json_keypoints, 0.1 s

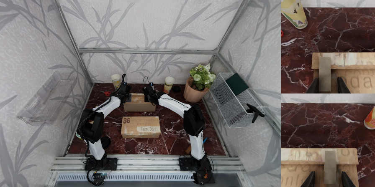R 456 -27 143, 68 -1 -73, -1 -100 0, 41. L 457 170 141, 68 -3 -74, -3 -100 1, 28. Camera -139 61 879, 65 -1 -76, 0 -100 1
{"right": {"points": [374.4, -26.6, 230.5, 456.3, 3.1, 142.5, 456.0, -57.9, 142.8]}, "left": {"points": [375.6, 173.7, 229.2, 456.0, 146.1, 141.0, 457.3, 194.5, 140.4]}}

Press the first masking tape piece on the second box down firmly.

{"right": {"points": [376.7, -26.2, 248.6, 463.6, 4.6, 165.8, 462.3, -57.2, 164.5]}, "left": {"points": [374.6, 173.7, 227.9, 454.6, 148.6, 138.7, 455.3, 197.5, 138.9]}}
